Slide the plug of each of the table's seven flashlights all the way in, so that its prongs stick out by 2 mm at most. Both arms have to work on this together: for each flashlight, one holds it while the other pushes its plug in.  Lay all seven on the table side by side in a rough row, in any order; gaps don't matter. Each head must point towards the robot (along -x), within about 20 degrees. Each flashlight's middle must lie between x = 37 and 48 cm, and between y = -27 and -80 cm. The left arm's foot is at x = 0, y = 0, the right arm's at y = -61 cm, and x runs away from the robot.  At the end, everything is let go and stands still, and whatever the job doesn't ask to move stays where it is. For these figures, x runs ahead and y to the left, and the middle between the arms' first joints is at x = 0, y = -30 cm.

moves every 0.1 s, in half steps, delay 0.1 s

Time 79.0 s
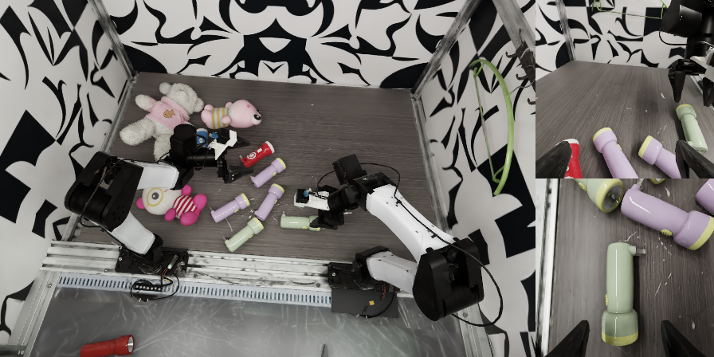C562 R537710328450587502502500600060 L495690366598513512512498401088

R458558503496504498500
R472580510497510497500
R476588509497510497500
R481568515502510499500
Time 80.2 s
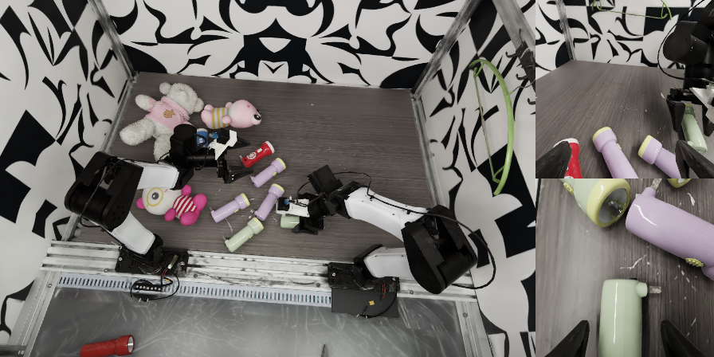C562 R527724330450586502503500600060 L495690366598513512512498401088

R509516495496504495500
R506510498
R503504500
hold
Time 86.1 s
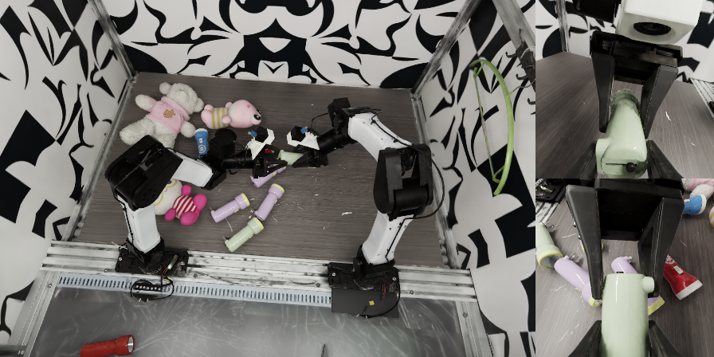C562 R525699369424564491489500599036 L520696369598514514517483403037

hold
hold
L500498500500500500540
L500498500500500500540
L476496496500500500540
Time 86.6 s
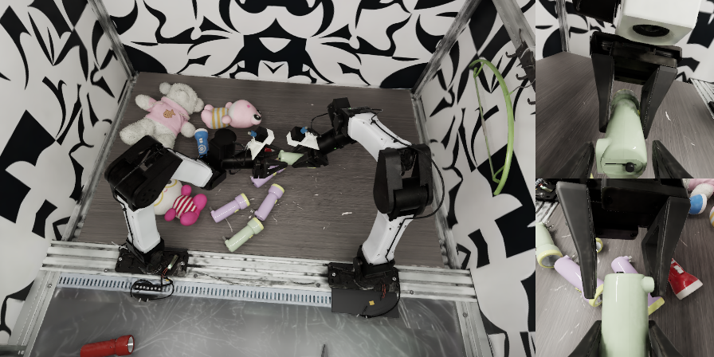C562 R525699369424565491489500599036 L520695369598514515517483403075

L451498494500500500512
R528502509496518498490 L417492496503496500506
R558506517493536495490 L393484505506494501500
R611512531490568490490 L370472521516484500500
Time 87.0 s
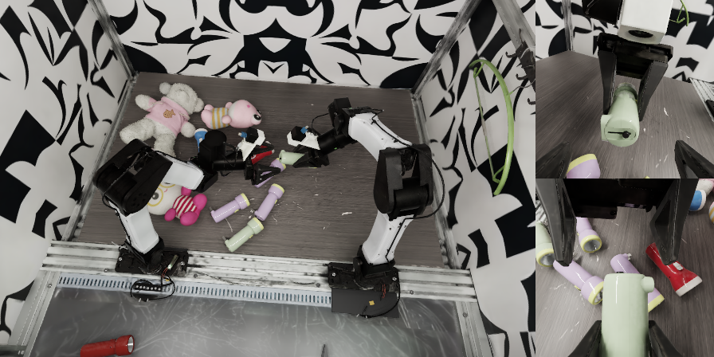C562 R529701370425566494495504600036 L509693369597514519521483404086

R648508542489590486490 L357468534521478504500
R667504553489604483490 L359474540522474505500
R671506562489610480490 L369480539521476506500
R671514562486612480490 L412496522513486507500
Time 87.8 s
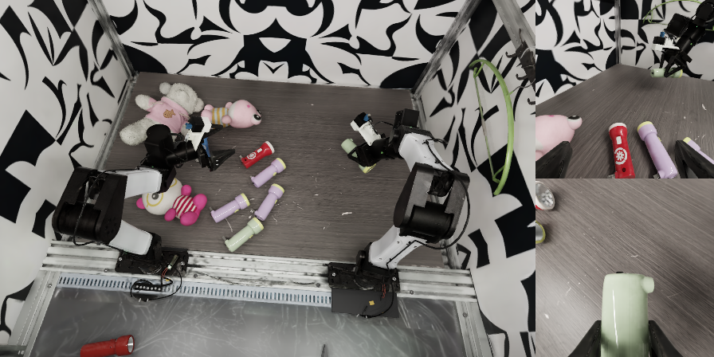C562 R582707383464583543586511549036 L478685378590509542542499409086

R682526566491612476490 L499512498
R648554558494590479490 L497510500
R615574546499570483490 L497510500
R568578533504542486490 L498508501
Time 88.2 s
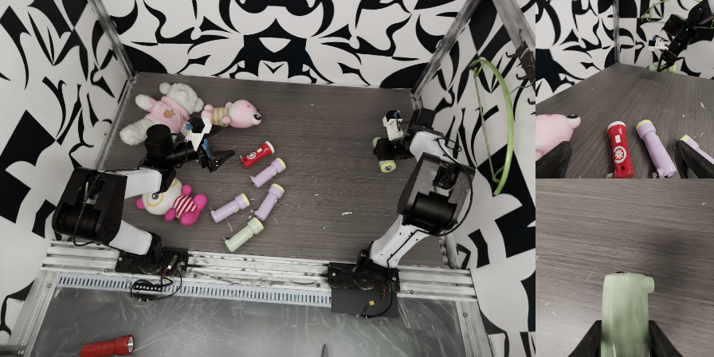C562 R604716389494589544600505504036 L478685377591510541541500409086

R541574526508524488490 L500506500
R524548519511512491490 L501504502
R518526522512508493490 L501504502
R514508520512504493490 L500502503
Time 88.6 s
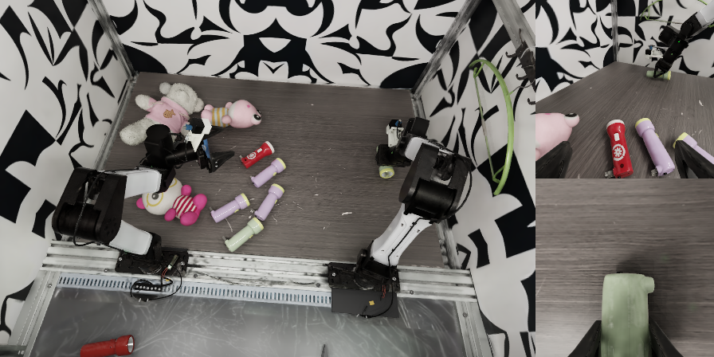C562 R608726390500589545600503495036 L478686377591510540540499409086

R511506514508504494490 L501502504
R509506508506502495490
R508506506505502496490
R508506506505502496490 L500496503
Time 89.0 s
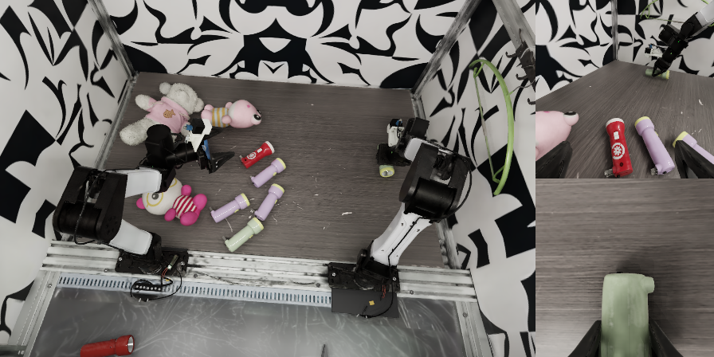C562 R608726391501589546600502495036 L478687377591511540540498409086

R508506506505502496490 L500494503
R507506505 L500494503
R505506503 L500496503
R503504500
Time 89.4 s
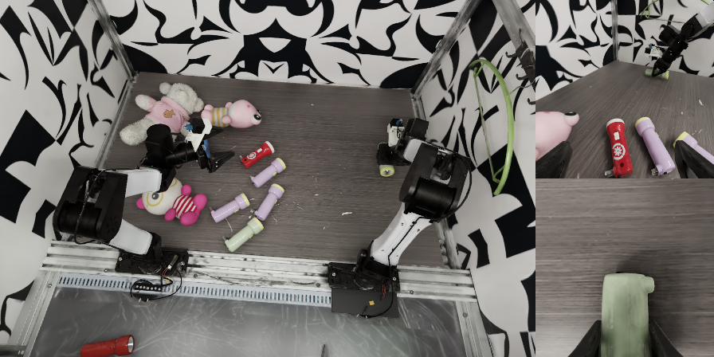C562 R609726392502588548600501494036 L478686377591511540540499409086

R502506499
R500506497
R500506497
R499506496
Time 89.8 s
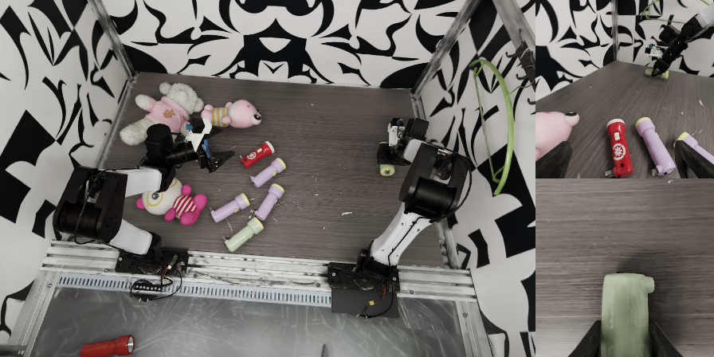C562 R609726392503587549600500494036 L478686377591511540540499409086

R499504496497500500515
R499506496497500500515
R499504496497500500513
R498496501
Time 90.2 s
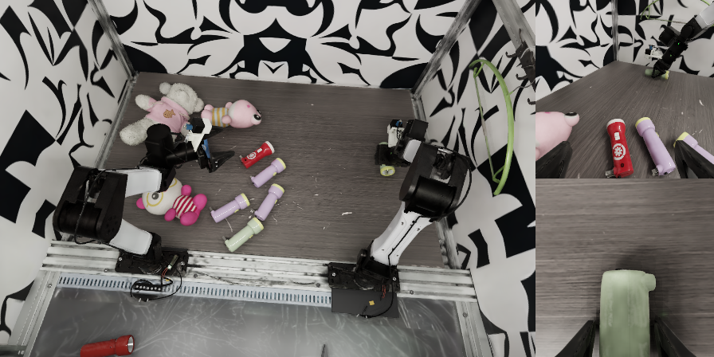C562 R609728391503588547600500493049 L478686377591511540540499409086

R500490503
R500490503
R500460503
R500428503
R494382502503496500500
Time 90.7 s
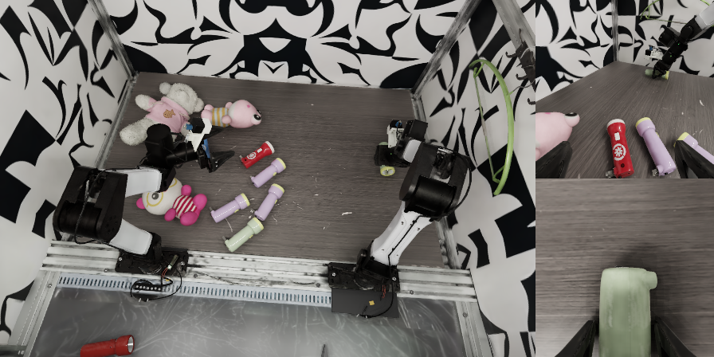C562 R609727391502589545600501493050 L478686377591511540540499409086

R492342506506494498500
R446364497509464498500
R398410482506434498500
R343468463502400499500
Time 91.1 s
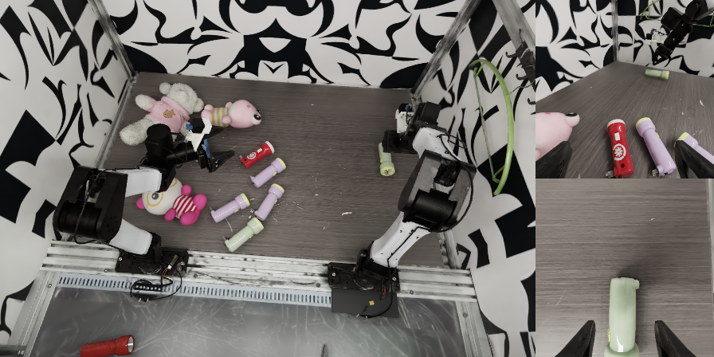C562 R608706393501586551600497502050 L478686377591511540540499409086

R308494460500378497500
R297500457505366496500
R298490458510362497500
R301484458514360499500
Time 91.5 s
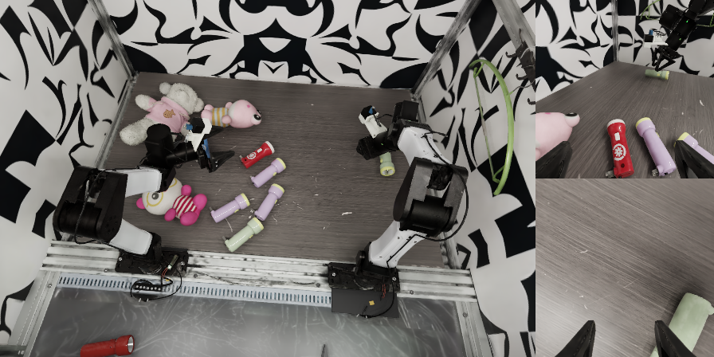C562 R579708388475588541581496558050 L478686377591511540540499409086

R304482456513360500500
R307480459513360500500
R311486461511360501500
R313494451508362501500
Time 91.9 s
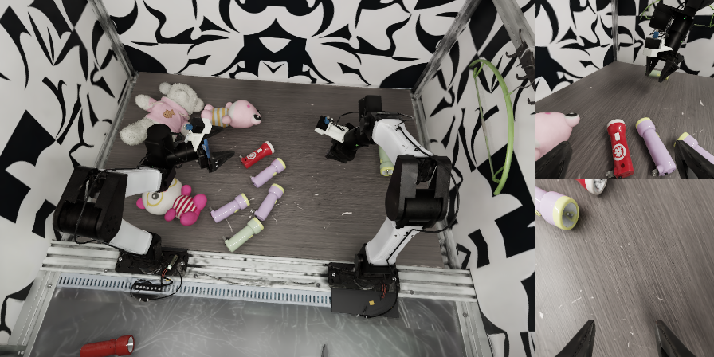C562 R549707384455587521525490596050 L478686377591511540540499409086

R315496444506362501500
R328496441503370500500
R343494440502376499500
R386494443497402500500
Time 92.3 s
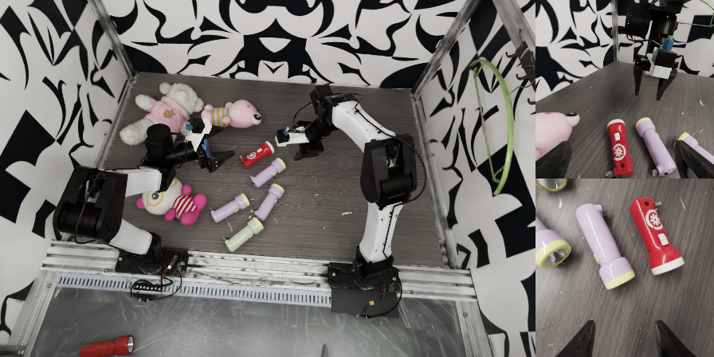C562 R520707382452588495460484590050 L478686377591511540540499409087

R423494444494426499500
R467496450490456500500
R490494459490474500500
R499494470488486502500
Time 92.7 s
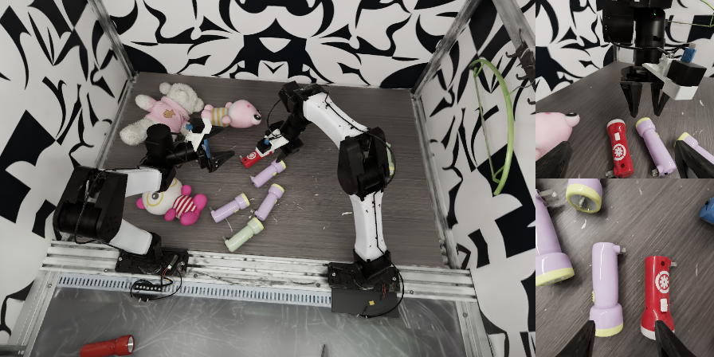C562 R510707377457588483436483575050 L478686377591511540540499409087

R497494477491490502500
R495496481491494502500
R495496481491494502500
R495496484491496502500
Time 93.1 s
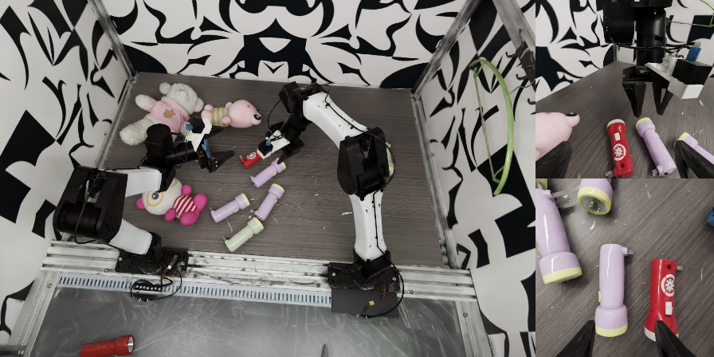C562 R511707376458588480434485574050 L478686377591511540540499409087

R493496488494498502500
R495498491
R495498494
R496500495
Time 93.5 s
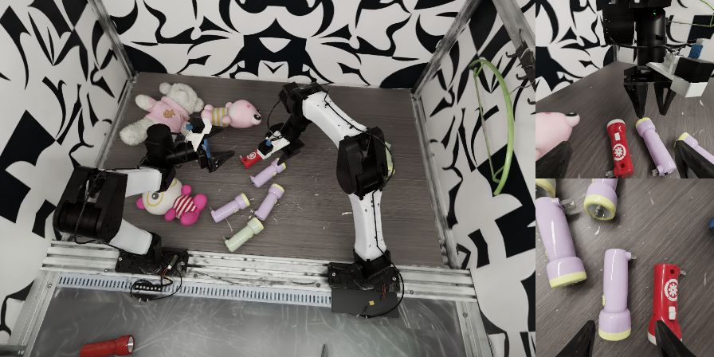C562 R510706375457587478434486574050 L478686377591511540540499409087

hold
hold
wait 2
R497518497497502500506
R492536491496504498506
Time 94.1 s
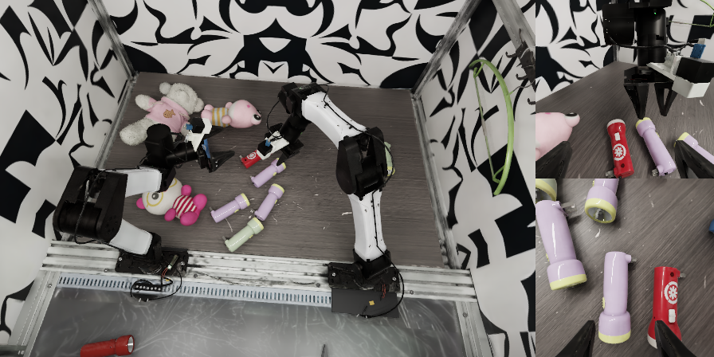C562 R510707374457587477433486573052 L478686377591511540540499409087

R486560486491504495500
R479578484487504493500
R476582489485504491500
R480584488484504490500
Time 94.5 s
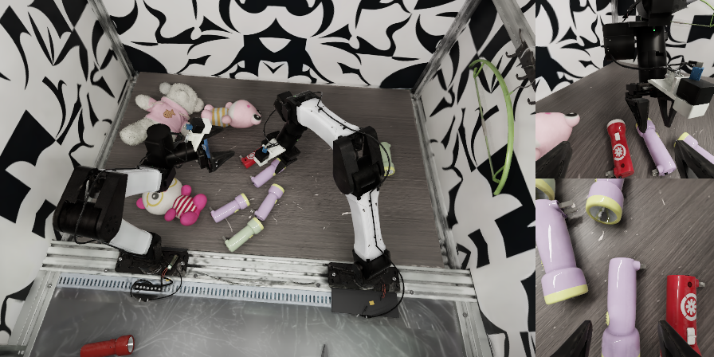C562 R507716371460587472433493574055 L478686377591511540540499409087

R485566491488506492500
R489550493489506493500
R493530498493504495500
R496520501496504498500
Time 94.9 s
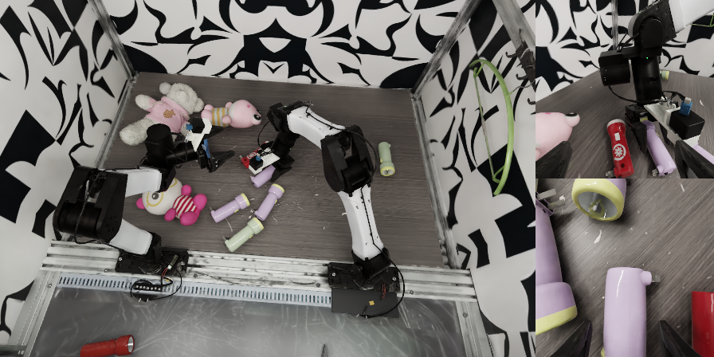C562 R506725369463587466433500574055 L478686377591511540540499409087

R497510503
R497504505
R498504504
R498504501
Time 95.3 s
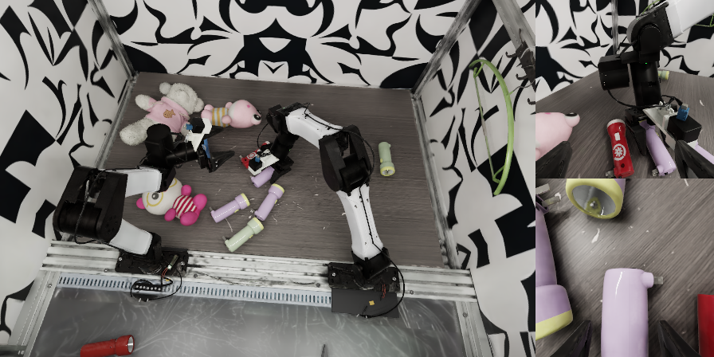C562 R505726369463586466434500575055 L478686377591511540540499409087

hold
hold
hold
hold
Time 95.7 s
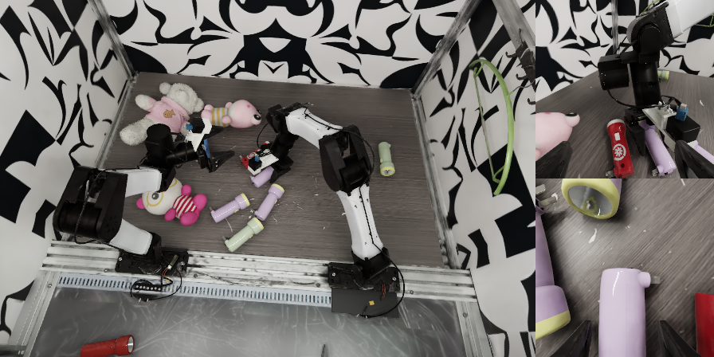C562 R505726370462586467434500575055 L478686377591511540540499409087

hold
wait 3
R502502499499500498462
R500500500499500498462
R500500500500500500479
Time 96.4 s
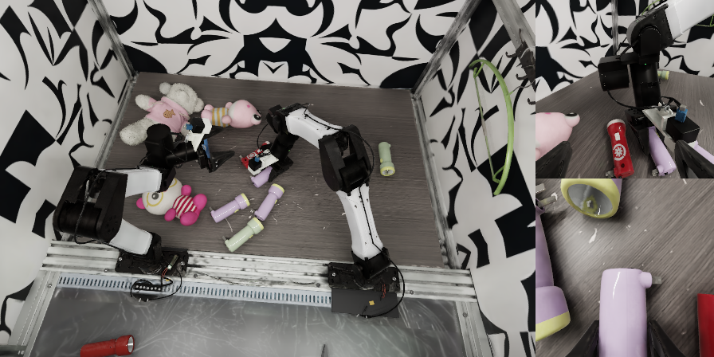C562 R505727369462586466434501576036 L478686377591511540541499409087

R501498502502500499483
R501498502502500499483
R500498500502500499483
R500480500
R501460502
R501416502 L502500499
R503374503501502502490 L504500499
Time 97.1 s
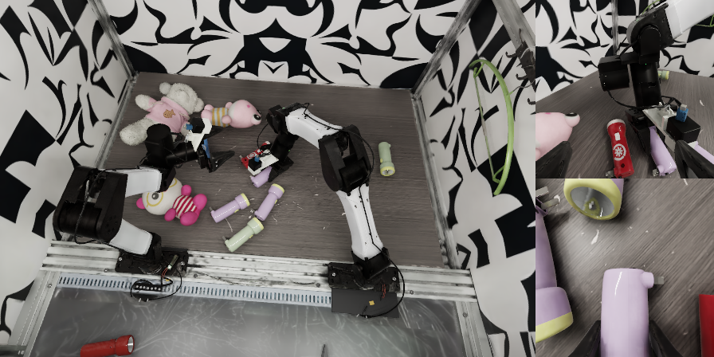C562 R505724369463586465435502576036 L478686378591511540541499409087

R525372503499520511490 L536508491497508500500
R552384491492538519490 L570518482494518499500
R581402486485558533490 L610526470489528499500
R595412505487576541490 L629528465487532497500
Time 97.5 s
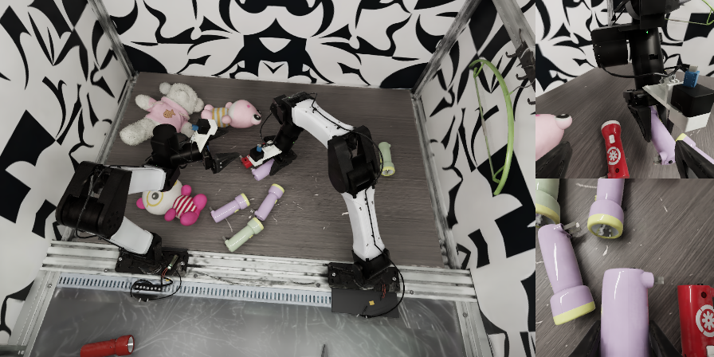C562 R511711367455583466445504583036 L486690376594513533534496406087

R585424519492580548490 L627524469487530497500
R567428525498576548490 L619520472489528496500
R536438525504554540490 L583510481492518496500
R513444525508536532490 L554504487495512497500
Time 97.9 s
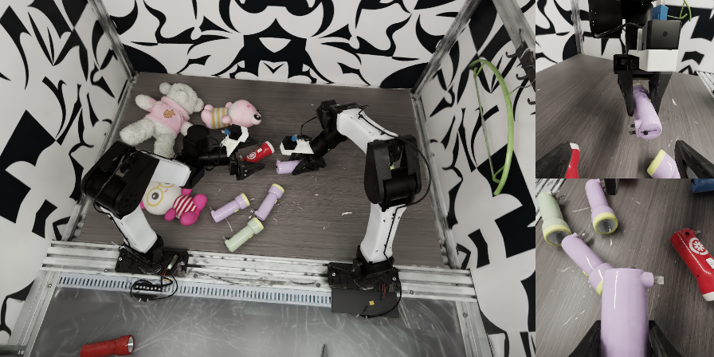C562 R527706366432571483483507598036 L506695371598514516517489402087

R496452524511518522490 L524496491497506497500
R495460519511510517490 L512496496
R496464514512506511490 L506496495
R499466511510504510490 L505498496
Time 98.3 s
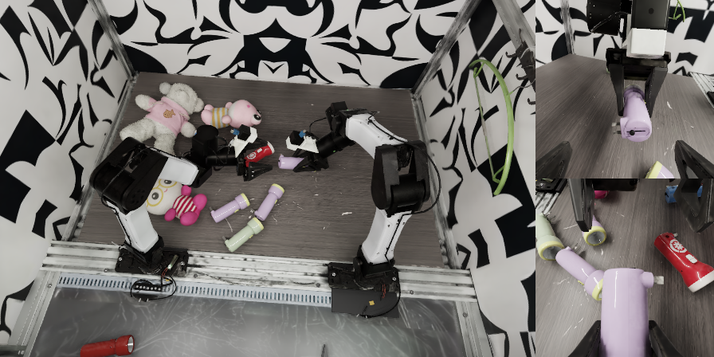C562 R526704368427567488489506599036 L508695371598514514516488402087

R500466510512504508490 L505498496
R500466510512502508490 L505498496
R502470509511502507490 L505498496
R502480506507502505490 L503500495
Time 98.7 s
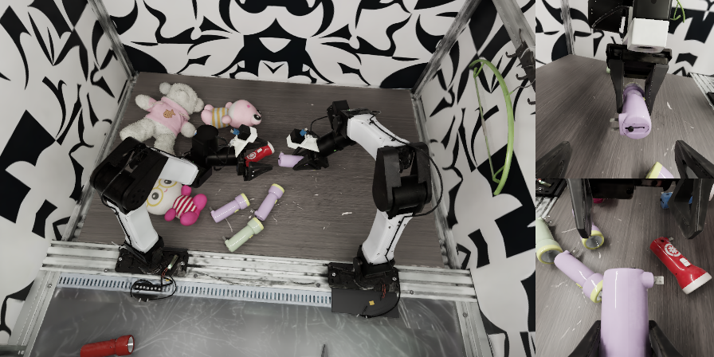C562 R526701369425565491490502599036 L508694371598513514516488402087

R501492504 L503500495
L503500495
hold
hold
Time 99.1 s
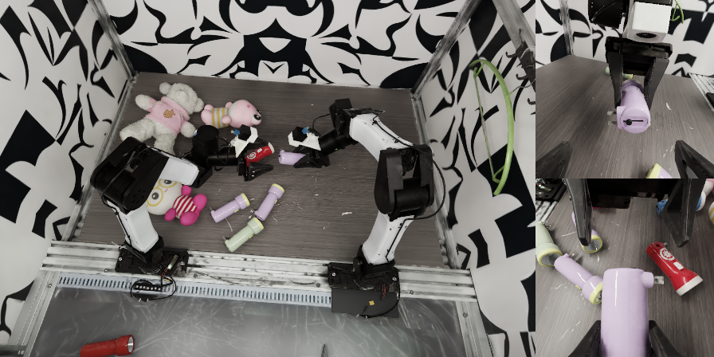C562 R526700369424565492490501600036 L509694370598513513515488402087

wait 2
L514502499
L530502499496500501500
L551502500
L562502506494496499500
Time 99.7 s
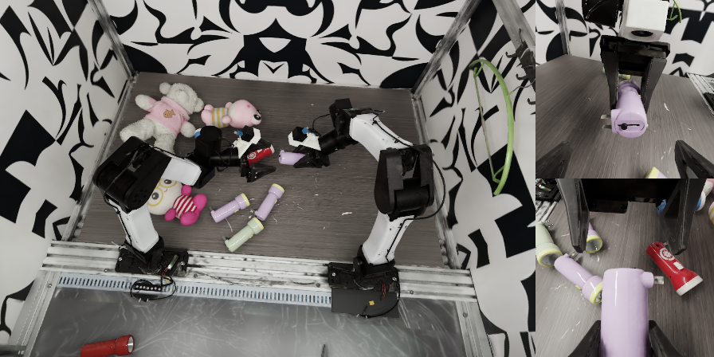C562 R526700369424565492490501600036 L513694369599513511513487402087

L550506511496494501500
L530506514496492501500
L510500510498492501485
L504498502500494500485
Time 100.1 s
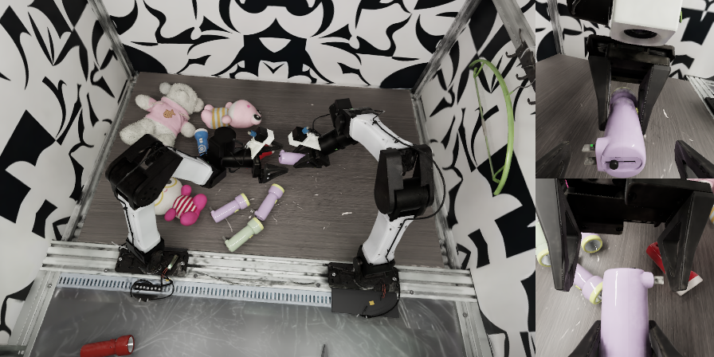C562 R526700369424565492490501600036 L520695369598514511513485402080

L502498499500496500460
L500498497500496500460
L497498503500496500461
L497498500500498500480
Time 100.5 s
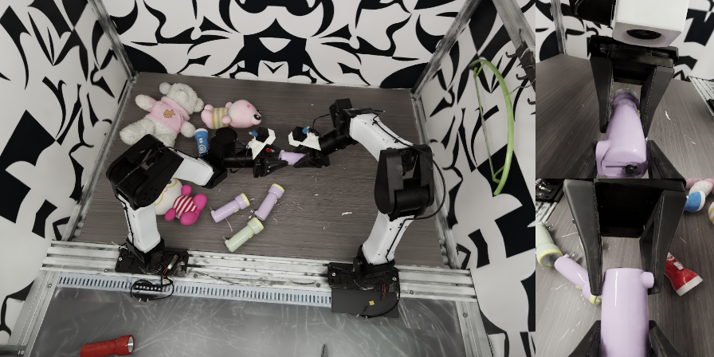C562 R526699369424564492490501600036 L521695369598514512514485402038

L497498500500498500481
L497498500500498500481
L497498500500498500481
L497498500
L496498498
L496498498
L496498498
hold
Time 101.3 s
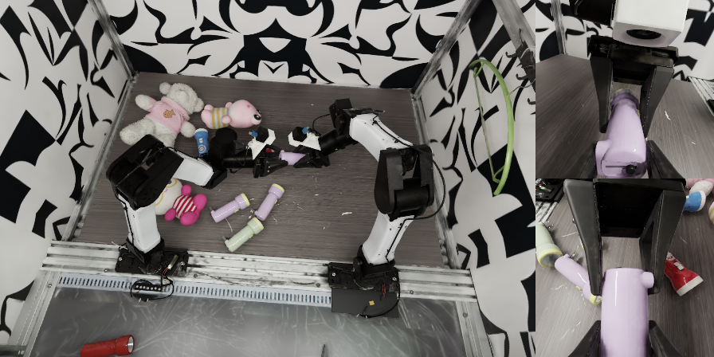C562 R526699369424564492490501600036 L521695369598514512514485402037

hold
hold
hold
L500498500500500500540
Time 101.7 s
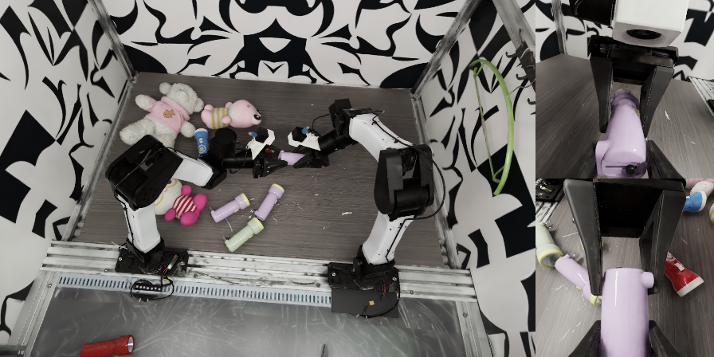C562 R526699369424564491490501599036 L520695369598514513515485402037

L500498500500500500540
L475496497500500500540
L452494495500500500512
R525504508497518497490 L418490497501496502506
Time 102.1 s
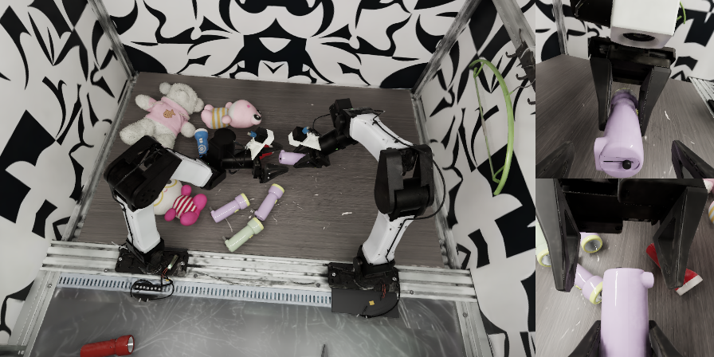C562 R526700369424565492490501600036 L518695368598514514516485402087

R551508518495538494490 L394484506504492499500
R597512534488572489490 L369478526510480500500
R630506552489598483490 L356478542514470501500
R647504566486614480490 L348476554518462503500
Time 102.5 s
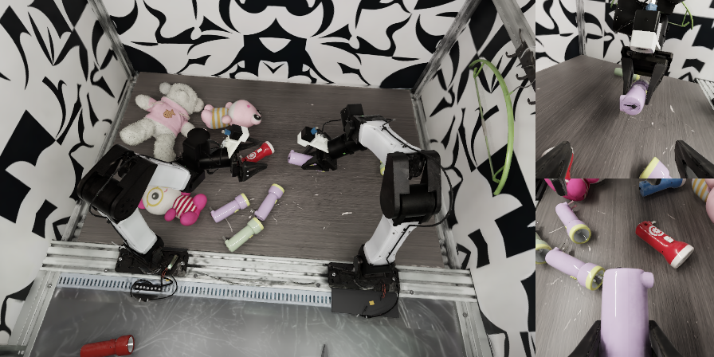C562 R539703371428569508519508598036 L497691372595512528529488405087

R654506575487622477490 L346476558519458505500
R657512579485626479490 L370484549517464505500
R663516576484628477490 L392492539512472506500
R669516574484630477490 L440502521505486503500
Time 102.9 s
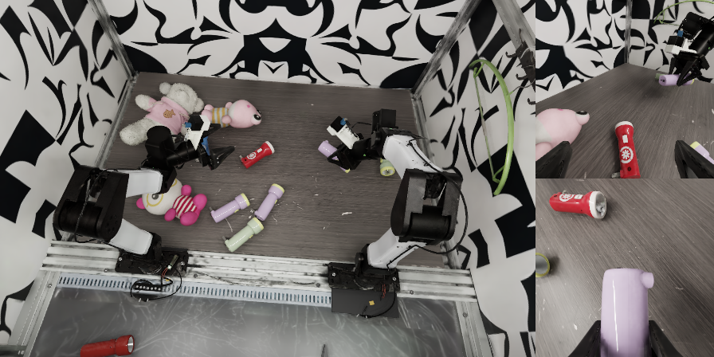C562 R563706380452579538573511568036 L473685382585508552552498415087

R673512573485632476490 L471506508
R657528566489620478490 L494508499
R643542564492608478490 L500508497
R601560552499576483490 L500508497
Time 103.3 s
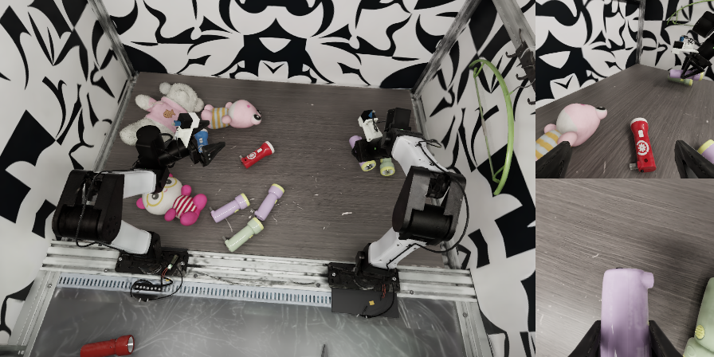C562 R586712387488588546599506515036 L469685383583508555555499417087

R570568541504550486490 L499508498
R541558534511528488490 L500508500
R526556525511516491490 L500508500
R517536525511510494490 L500508500
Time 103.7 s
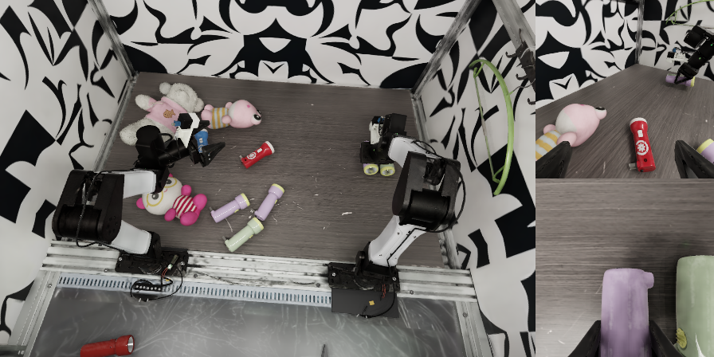C562 R593724389500590543600502496036 L469685383584508554554499416087

R514518527512506493490 L500508500
R512504524511504494490 L500508503
R511504517508504494490 L500508503
R509502514506502495490 L500506503
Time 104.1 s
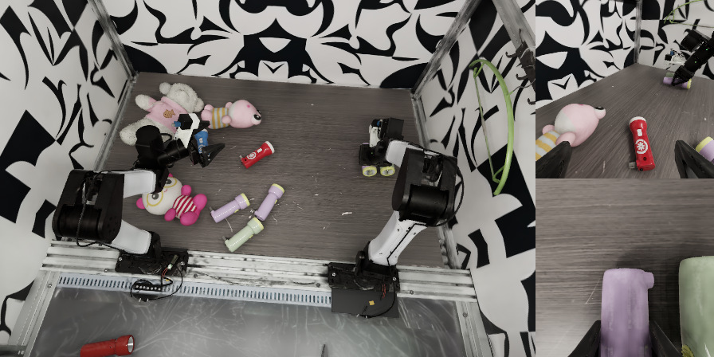C562 R594726390502589546600501494036 L469686383584509553554499416087

R509504514506502495490
R507504512505502496490
R507504512505502496490
R508504509
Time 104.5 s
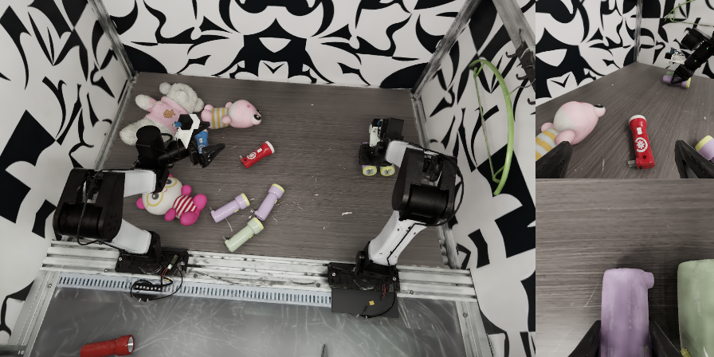C562 R594726391502588547600500494036 L469686383584509553554499416087

R505502506
hold
hold
hold
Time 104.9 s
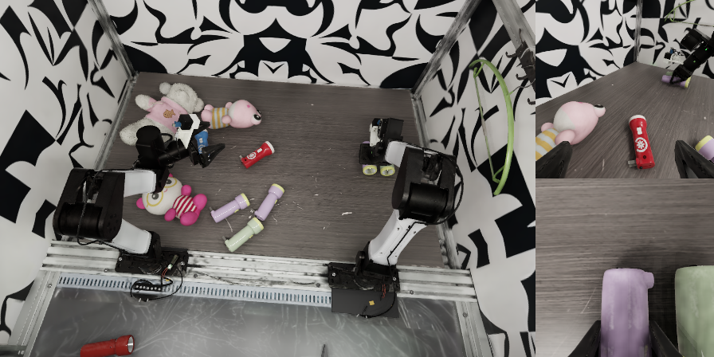C562 R594726392504587548600500493036 L469686383584509553554499416087

hold
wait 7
R499500498500500500515
R499500498500500500515
R499500498500500500513
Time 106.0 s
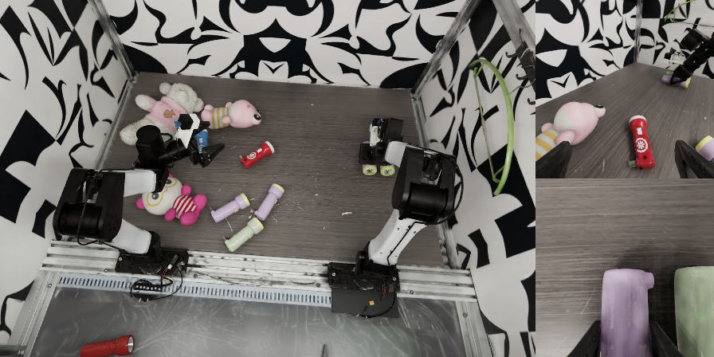C562 R594726392504587548600500493049 L469686383584509553554499416087

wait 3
R500468500
R500436500
R496390501500496500500
R492344509504494499500
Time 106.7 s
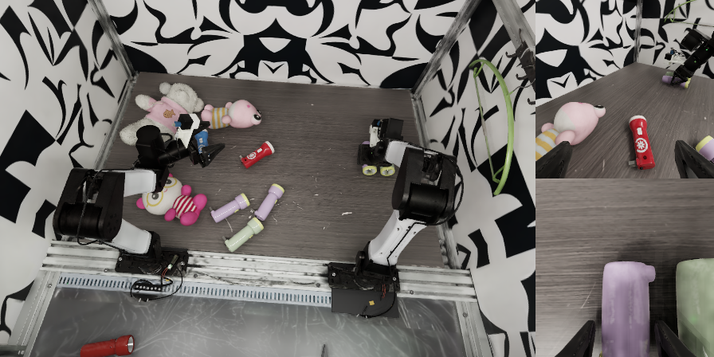C562 R594723391503589546600500493050 L469686383584509553554499416087

R450366505509464495510
R407414491506436495510
R353474475502402493506
R323498476502378493500
